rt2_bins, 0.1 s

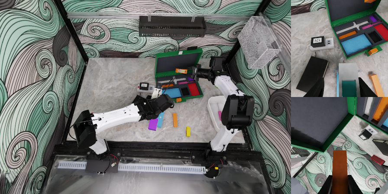R 462 -162 218, 39 86 -34, -74 8 -66, 24. L 270 6 205, 76 -12 -64, -20 -98 -5, 49. Camera -159 45 956, 50 3 -86, 3 -100 -1

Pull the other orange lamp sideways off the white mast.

0 128 128 128 128 128 128 224 123 129 136 130 129 128 117
